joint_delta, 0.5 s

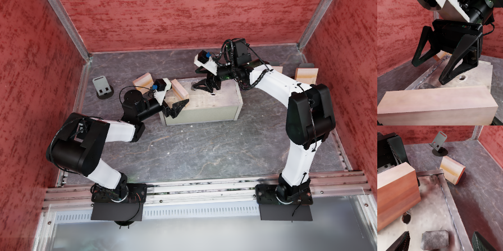R joints 25 111 85 -17 -47 -36, 403 15 190, 15 87 -48, 99 -15 5, 64. L joints -18 90 26 60 37 3, 338 84 185, 57 -82 -5, -82 -57 -2, 87. Camera -138 35 845, 46 2 -89, 1 -100 -1

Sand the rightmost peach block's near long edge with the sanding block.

R511529488520508517499 L498500498488495499459
